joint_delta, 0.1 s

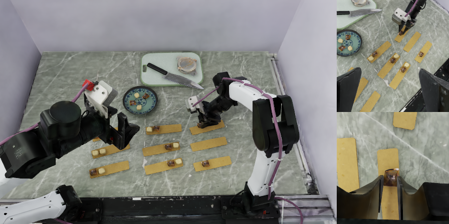R joints 12 110 72 -52 -38 -89, 320 -160 43, -12 61 -79, 98 20 1, 21. L joints -54 47 69 -41 -9 -11, 167 99 351, 67 -67 -32, -67 -73 14, 88. Camera -179 6 955, 52 -3 -85, -2 -100 3

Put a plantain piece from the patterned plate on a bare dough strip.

R499504501488491497497
